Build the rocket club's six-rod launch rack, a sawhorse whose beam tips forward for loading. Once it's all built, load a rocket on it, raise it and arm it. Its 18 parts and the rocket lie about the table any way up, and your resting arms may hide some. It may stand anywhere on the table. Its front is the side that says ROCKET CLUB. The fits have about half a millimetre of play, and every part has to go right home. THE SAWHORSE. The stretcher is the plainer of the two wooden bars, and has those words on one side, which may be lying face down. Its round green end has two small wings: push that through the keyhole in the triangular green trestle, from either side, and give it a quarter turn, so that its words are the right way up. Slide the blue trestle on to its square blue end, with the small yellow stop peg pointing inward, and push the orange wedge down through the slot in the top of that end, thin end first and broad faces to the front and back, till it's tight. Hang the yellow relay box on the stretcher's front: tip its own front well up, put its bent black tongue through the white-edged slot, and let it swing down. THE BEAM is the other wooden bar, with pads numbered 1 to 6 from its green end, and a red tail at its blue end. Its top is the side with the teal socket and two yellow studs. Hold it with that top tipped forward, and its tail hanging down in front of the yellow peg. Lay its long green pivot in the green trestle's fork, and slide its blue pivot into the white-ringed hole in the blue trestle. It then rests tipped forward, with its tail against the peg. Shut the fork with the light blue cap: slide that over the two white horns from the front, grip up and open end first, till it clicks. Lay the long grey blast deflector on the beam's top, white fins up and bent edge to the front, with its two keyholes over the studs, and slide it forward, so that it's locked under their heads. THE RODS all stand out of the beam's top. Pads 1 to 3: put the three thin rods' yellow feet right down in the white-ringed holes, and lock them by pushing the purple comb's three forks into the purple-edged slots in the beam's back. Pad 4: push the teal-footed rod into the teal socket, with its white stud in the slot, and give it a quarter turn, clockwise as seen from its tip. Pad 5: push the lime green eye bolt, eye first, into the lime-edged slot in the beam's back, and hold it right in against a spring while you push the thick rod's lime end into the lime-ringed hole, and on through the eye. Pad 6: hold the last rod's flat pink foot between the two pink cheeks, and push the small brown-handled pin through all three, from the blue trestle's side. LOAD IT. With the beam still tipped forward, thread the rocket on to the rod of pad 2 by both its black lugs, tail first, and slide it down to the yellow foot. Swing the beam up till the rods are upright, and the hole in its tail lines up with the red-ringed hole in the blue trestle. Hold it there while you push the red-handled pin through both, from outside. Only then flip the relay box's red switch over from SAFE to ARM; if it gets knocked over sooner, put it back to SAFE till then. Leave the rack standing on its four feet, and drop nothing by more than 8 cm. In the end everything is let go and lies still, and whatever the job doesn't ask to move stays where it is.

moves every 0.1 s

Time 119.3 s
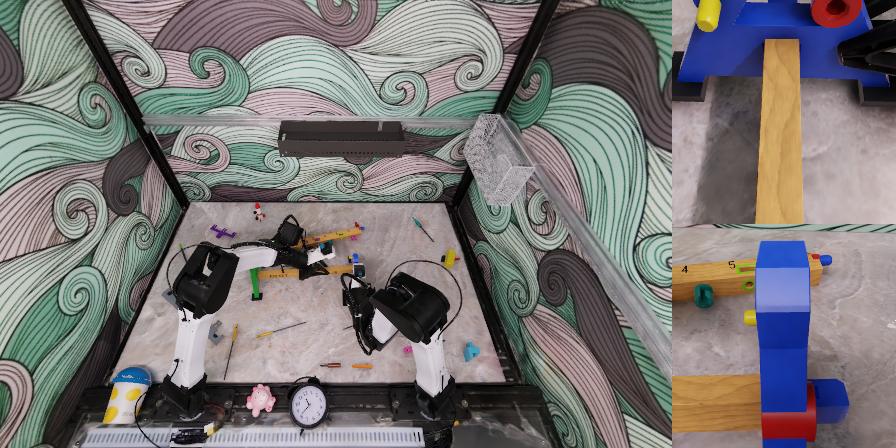C549 R520707376496529596600497505014 L497710382577563505507499400016

R504502500 L503503498
R503502500 L503502498
R503502500 L502502499
R503501500 L502502499
R502501500 L502501499
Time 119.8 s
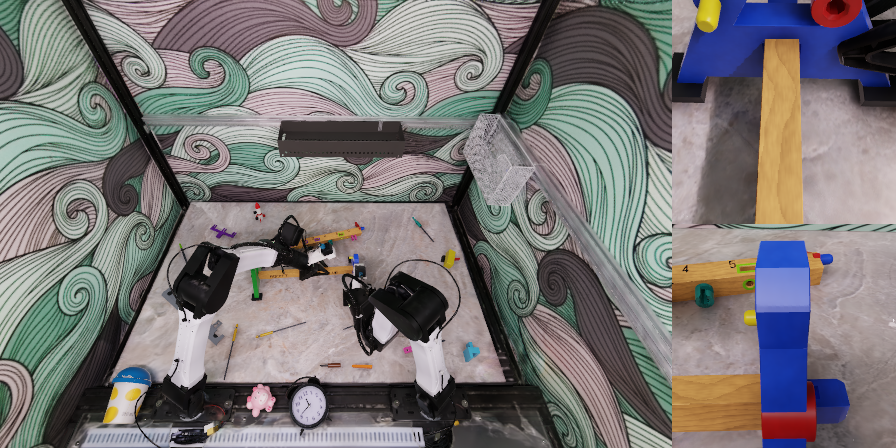C549 R520708376495528596600498506014 L497710382577564505507500400016

R502501500 L502501499
R502501500
R502501500
R502501500
R502501501
R502501500
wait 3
R502500500499501499526 L501501499499500500522
R502500500499501499526 L501501499499500500522
R502501500499502499521 L500500499499500500518
R505501501499503498500 L492500503
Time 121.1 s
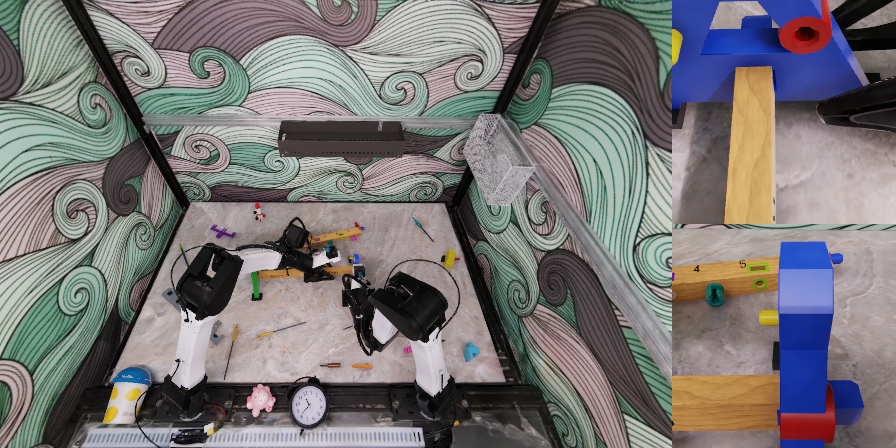C549 R519708376492528596600500508038 L501711379577563504504501400036

R506501501499504498500 L489500505498498501500
R507501501499504498500 L489501505498498501500
R507497486499503498500 L481493503498498501500
R505492472 L475486500
R504490462498499497500 L472479497
